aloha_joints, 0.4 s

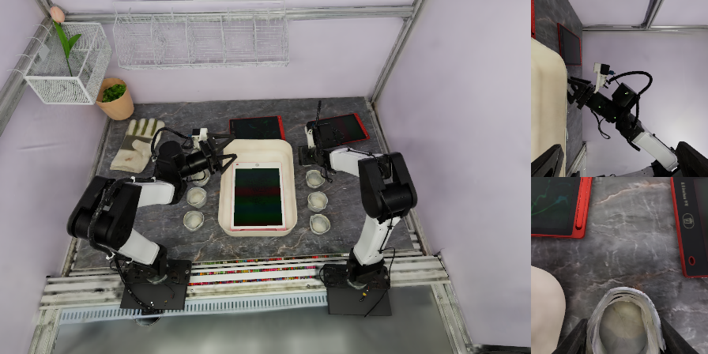R joints 17 106 59 -5 -1 5, 433 -172 51, 58 19 -79, 22 -97 -7, 61. L joints -15 86 28 57 44 -89, 333 91 212, 50 -87 -1, 2 -1 100, 91. Camera -171 -7 916, 50 -1 -87, 2 -100 2
[-0.265, 1.510, 0.489, 1.003, 0.775, -1.555, 0.99, 0.291, 1.857, 1.034, -0.088, -0.024, 0.082, 0.66]

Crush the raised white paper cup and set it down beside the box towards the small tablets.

[-0.265, 1.510, 0.489, 1.003, 0.775, -1.555, 1.00, 0.267, 1.861, 0.996, -0.065, 0.061, 0.095, 0.62]
